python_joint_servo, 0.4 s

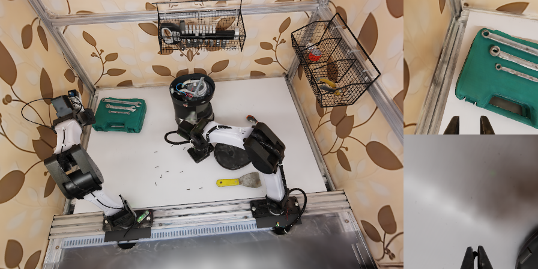R joints 50 113 82 -57 0 20, 233 -13 49, 2 4 -100, 52 -86 -2, 4. L joints 25 95 73 -25 11 11, 424 474 174, 69 13 -71, 18 -98 -1, 19. Camera -190 -1 956, 52 -2 -86, -8 -100 -2
right.servo_j([0.879, 1.972, 1.432, -0.996, -0.002, 0.346])
right.gripper.move(0.004)
left.servo_j([0.431, 1.651, 1.269, -0.435, 0.191, 0.191])
left.gripper.move(0.019)

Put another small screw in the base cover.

right.servo_j([0.680, 1.738, 1.185, -0.820, -0.045, 0.007])
right.gripper.move(0.000)
